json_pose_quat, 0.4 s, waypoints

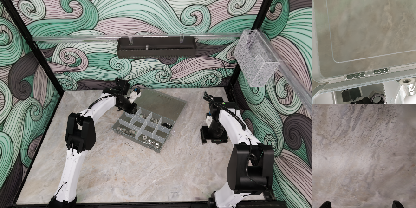R 273 -317 117, 0 1 -100, -3 -100 -1, 65. L 533 66 46, 31 -33 -89, -60 -79 9, 27. Camera -131 -66 881, 65 0 -76, -2 -100 -2
{"right": {"position": [0.273, -0.317, 0.117], "rotation": [0.003, -1.000, 0.016, 0.003], "gripper": 0.065}, "left": {"position": [0.533, 0.066, 0.046], "rotation": [0.114, 0.925, -0.302, 0.202], "gripper": 0.027}}

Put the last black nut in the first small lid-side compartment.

{"right": {"gripper": 0.092}, "left": {"position": [0.510, 0.089, 0.108], "rotation": [0.109, 0.940, -0.262, 0.190], "gripper": 0.086}}
